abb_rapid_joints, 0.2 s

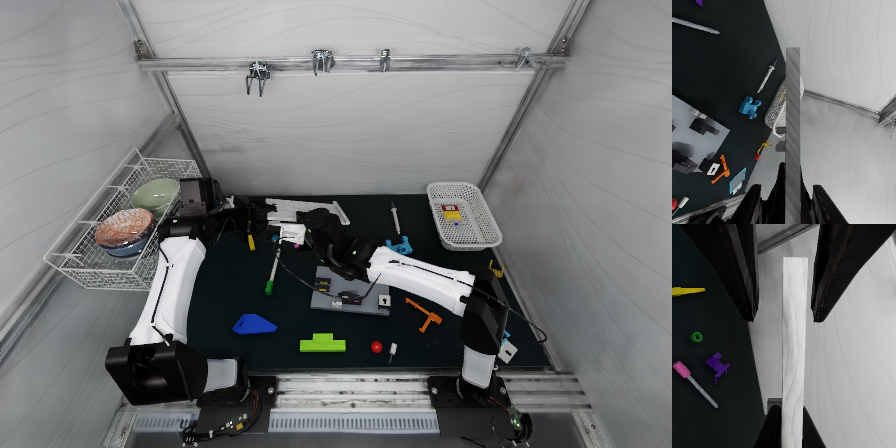R joints 60 107 94 -5 26 -59, 354 140 315, 82 50 -27, 41 -20 89, 8. L joints 5 77 80 -47 48 -66, 347 214 332, 57 -69 -45, 41 -23 88, 34. Camera -134 37 862, 65 1 -76, 0 -100 -1
T_ROB_R: MoveAbsJ [59.7,107.1,94.4,-5.3,26.4,-58.9], vmax, fine, tool0;
T_ROB_R: g_MoveTo 8.0;
T_ROB_L: MoveAbsJ [5.3,76.6,80.0,-46.5,48.3,-65.6], vmax, fine, tool0;
T_ROB_L: g_MoveTo 34.3;

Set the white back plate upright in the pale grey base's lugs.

T_ROB_R: g_MoveTo 0.0;
T_ROB_L: MoveAbsJ [3.2,77.5,79.1,-42.3,45.0,-68.0], vmax, fine, tool0;
T_ROB_L: g_MoveTo 33.6;
